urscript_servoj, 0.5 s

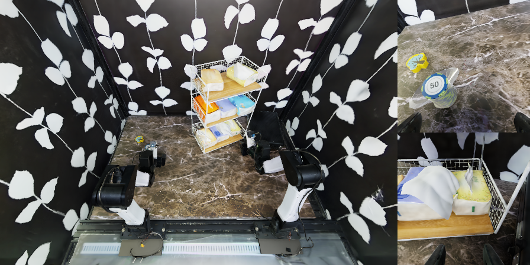R joints 8 109 38 53 -13 -4, 456 -212 84, 89 32 -31, 34 -94 0, 41. L joints -2 93 22 43 -6 9, 379 314 60, 88 8 -48, -1 -98 -18, 95. Camera -128 66 870, 64 -1 -77, 0 -100 1
servoj([0.1458, 1.9004, 0.6550, 0.9221, -0.2286, -0.0689]) # right
rq_move(146) # right
servoj([-0.0281, 1.6205, 0.3768, 0.7477, -0.1000, 0.1648]) # left
rq_move(0) # left

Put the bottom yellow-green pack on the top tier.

servoj([0.1522, 1.9061, 0.6666, 0.9344, -0.2378, -0.0656]) # right
rq_move(147) # right
